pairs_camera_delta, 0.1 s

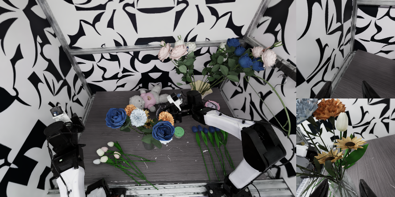R 74 90 684, -98 22 2, -9 -51 85, 41. L -364 88 607, -44 -48 76, 89 -36 28, 41. Camera 824, -3 -67 -74

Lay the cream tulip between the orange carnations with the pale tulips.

R: position x=-28 y=-30 z=-14 rotation rx=-7.5 ry=-2.7 rz=-4.9 grip=+1 | L: rotation rx=-0.2 ry=+0.1 rz=+0.1 grip=-1
